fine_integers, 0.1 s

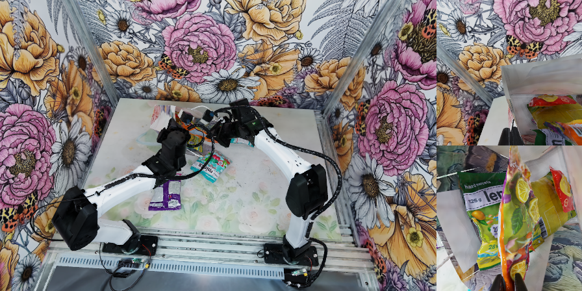R 372 31 239, 22 76 -61, 97 -22 7, 10. L 373 170 304, 96 26 -9, 17 -82 -54, 3. Camera -174 -12 980, 56 1 -83, 5 -100 3
37216,3149,23909,-18831,-15592,-9903,1030,37293,16964,30387,-19621,3061,-16518,302

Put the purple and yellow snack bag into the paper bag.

37506,3846,24431,-18386,-15564,-10225,756,37377,16846,30440,-19652,3056,-16579,0
